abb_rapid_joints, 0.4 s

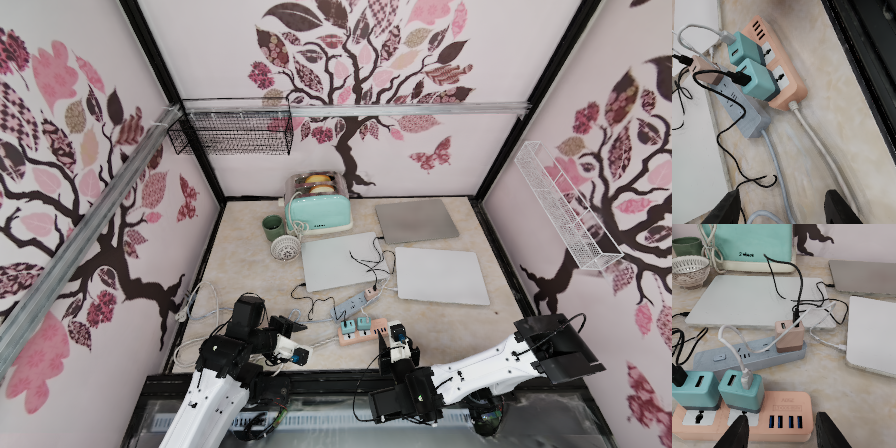R joints 101 85 39 -42 70 87, 113 -64 131, 92 19 -35, 21 -98 2, 41. L joints -15 26 24 -55 37 91, 110 171 124, 26 -69 -68, -80 24 -55, 49. Camera -125 70 883, 64 0 -77, -1 -100 -1
T_ROB_R: MoveAbsJ [101.1,84.7,39.0,-42.1,70.2,86.6], vmax, fine, tool0;
T_ROB_R: g_MoveTo 41.3;
T_ROB_L: MoveAbsJ [-14.6,25.8,24.1,-55.3,36.9,91.0], vmax, fine, tool0;
T_ROB_L: g_MoveTo 49.0;

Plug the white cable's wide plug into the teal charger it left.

T_ROB_R: MoveAbsJ [101.6,84.1,40.0,-44.0,72.6,88.2], vmax, fine, tool0;
T_ROB_R: g_MoveTo 41.7;
T_ROB_L: MoveAbsJ [-14.2,25.8,25.5,-56.9,38.4,91.9], vmax, fine, tool0;
T_ROB_L: g_MoveTo 49.5;
